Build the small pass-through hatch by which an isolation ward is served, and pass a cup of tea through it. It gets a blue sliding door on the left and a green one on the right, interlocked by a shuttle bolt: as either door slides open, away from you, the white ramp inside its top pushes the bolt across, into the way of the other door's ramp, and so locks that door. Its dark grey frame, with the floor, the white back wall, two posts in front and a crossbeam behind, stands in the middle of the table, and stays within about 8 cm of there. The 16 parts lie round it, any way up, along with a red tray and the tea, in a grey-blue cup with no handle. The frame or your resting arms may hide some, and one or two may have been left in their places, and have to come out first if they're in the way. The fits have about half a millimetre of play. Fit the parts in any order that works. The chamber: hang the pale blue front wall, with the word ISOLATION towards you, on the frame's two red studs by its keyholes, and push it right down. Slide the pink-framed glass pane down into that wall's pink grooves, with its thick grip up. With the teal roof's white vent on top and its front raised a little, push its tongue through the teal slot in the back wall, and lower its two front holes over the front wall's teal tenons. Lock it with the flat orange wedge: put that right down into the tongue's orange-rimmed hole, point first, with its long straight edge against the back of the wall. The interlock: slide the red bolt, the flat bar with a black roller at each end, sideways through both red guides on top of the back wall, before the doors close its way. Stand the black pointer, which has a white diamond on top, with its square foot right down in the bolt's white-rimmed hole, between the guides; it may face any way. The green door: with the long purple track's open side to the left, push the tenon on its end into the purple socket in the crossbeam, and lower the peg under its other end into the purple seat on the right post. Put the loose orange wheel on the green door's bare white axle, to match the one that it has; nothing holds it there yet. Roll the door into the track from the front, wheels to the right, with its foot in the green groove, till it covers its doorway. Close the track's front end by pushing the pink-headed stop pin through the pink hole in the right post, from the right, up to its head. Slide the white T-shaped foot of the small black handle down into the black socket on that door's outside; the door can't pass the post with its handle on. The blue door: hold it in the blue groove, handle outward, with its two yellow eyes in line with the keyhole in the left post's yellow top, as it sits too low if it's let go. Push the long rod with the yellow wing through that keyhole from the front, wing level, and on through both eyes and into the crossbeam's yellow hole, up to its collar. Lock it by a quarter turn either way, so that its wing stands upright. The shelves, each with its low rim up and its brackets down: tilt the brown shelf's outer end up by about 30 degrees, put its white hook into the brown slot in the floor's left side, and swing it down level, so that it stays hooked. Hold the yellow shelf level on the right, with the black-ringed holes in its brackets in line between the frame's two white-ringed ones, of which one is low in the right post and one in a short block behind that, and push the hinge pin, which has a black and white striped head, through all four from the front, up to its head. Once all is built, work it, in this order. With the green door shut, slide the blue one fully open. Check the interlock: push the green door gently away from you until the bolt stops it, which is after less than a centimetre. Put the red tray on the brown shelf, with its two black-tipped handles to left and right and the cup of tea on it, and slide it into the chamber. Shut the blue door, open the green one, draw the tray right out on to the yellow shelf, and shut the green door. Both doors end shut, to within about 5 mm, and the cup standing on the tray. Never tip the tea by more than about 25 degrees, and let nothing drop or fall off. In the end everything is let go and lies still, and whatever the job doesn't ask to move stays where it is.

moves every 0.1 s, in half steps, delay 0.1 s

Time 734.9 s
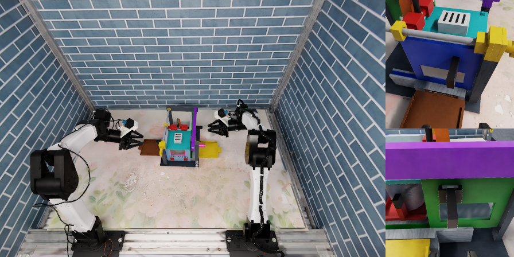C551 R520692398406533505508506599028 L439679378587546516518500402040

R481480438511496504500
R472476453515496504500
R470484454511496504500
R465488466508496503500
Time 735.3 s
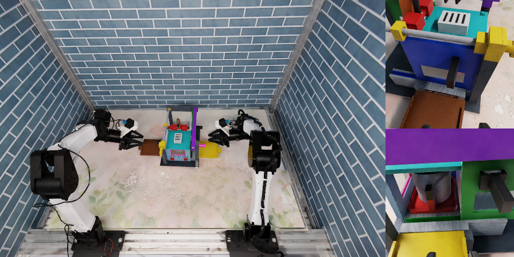C551 R517693389405531505506504600028 L439679378587546516518500402040

R466490474507498501500
R467490475
R472484482
R475480489
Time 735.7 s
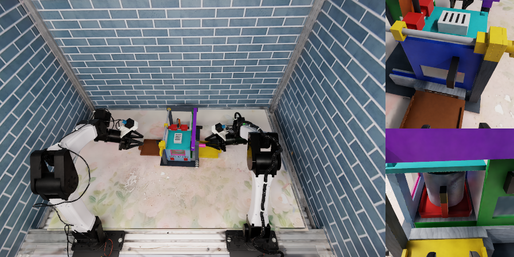C551 R513695385405531504505503600028 L439679378587546516518500402040

R479482492
R478484490
R477486488
R476486487
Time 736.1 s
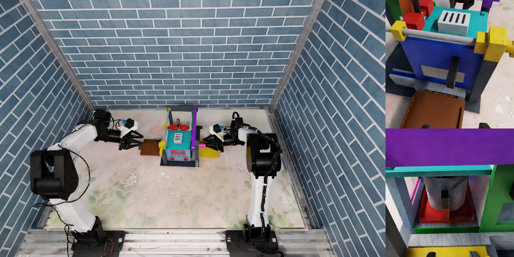C551 R511696385405530505506503600028 L439679378587546516518500402040

R479484488
R485482491
R490482493
R494482492
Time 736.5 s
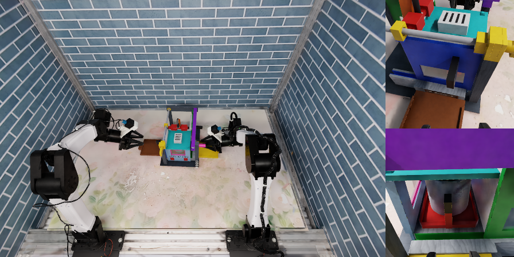C551 R509696385405530505506502600028 L439679378587546516518500402040

R493484490
R495484489
R494486492
R496492495
